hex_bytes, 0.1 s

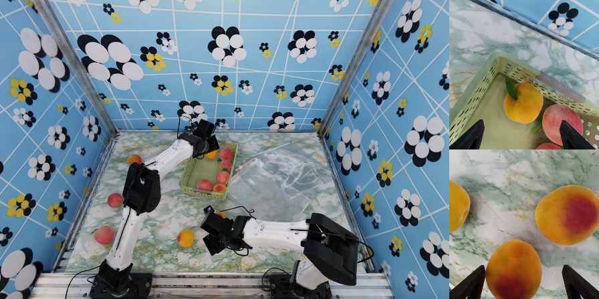R -25 853 271, -27 93 27, 81 6 58, 82. L -88 799 668, 9 79 60, 93 -29 24, 82. Camera 904, 0 77 63, 100 0 0

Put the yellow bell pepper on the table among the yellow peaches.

8528986E98428C48021BD7D27F089680B7F58041C8
